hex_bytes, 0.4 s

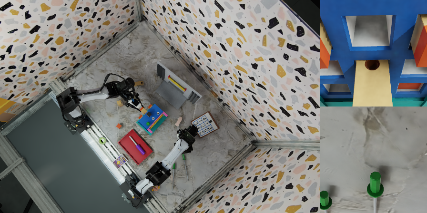R 146 1431 -64, 7 91 -41, 98 1 18, 35. L -115 1364 204, 68 42 -60, -66 1 -75, 25. Camera 1508, 0 99 16, 100 0 0

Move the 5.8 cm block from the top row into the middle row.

8008008008008008009D1838808875800800800FFF
